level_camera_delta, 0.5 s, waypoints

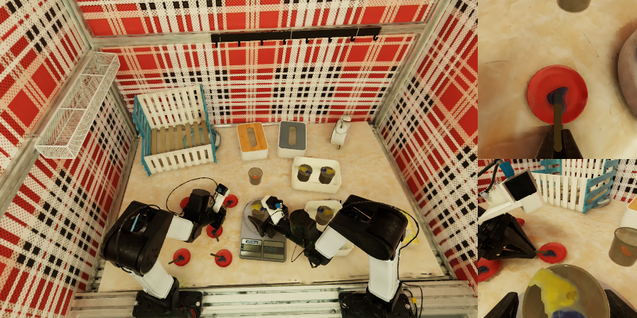R 46 812 409, -74 23 64, 66 0 75, 73. L -86 870 447, 44 67 59, 81 -1 -59, 5. Camera 885, -2 79 62, 100 3 0

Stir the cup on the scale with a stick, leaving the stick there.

R500500500500500500499 L518378448470562498495
